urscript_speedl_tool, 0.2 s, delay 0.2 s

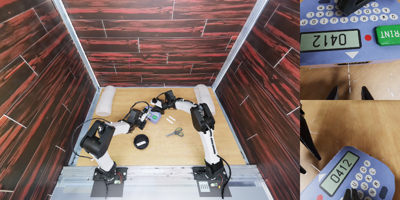R 18 809 555, -86 51 -1, 0 2 100, 0. L -49 840 473, 43 74 53, 78 0 -63, 27. Camera 876, 0 77 63, 100 1 0

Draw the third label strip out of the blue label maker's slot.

speedl(in_tool([-0.162, -0.026, 0.038, 0.04, -0.40, 0.35]), a=5) # right
rq_move(255) # right
speedl(in_tool([0.000, 0.000, 0.000, 0.00, 0.00, 0.00]), a=5) # left
rq_move(255) # left
